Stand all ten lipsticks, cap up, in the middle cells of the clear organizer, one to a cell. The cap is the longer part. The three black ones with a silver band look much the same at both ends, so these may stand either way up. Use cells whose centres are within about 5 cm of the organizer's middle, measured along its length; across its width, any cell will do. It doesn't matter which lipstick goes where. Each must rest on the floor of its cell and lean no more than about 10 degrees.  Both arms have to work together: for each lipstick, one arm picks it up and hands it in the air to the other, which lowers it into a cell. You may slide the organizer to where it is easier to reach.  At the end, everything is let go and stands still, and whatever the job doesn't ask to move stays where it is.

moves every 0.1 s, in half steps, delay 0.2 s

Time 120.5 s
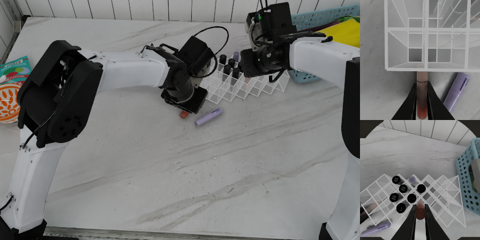C555 R546661404486579560598501522019 L508681387521592534586499449018

R502516502
R502516500
R502512500
R502508500
R502508498
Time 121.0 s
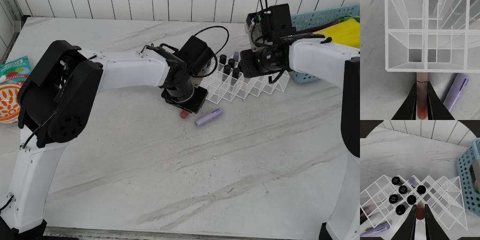C555 R546662404485578561598501522019 L508681387521592534586499449018

R502508496
R502508496
R502508496
R502508496
R502508496
R502508496
R502508496
R500508496
R500508496498500498514
R502508496498500498513
R502506496498500498509
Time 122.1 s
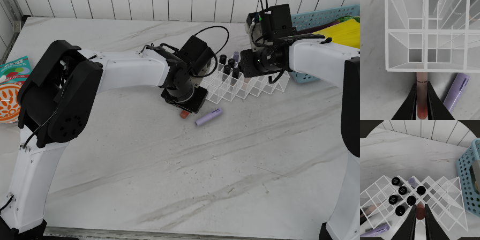C555 R546663404485578561598501522026 L508681387521592534586499449018

R500492500
R498482504
R498482504
R498476504 L500494498
R498470504506500502500 L500488496502500498490
R498456504508500501500 L497472492506500496490
R498444506512500503500 L493460488508500493490
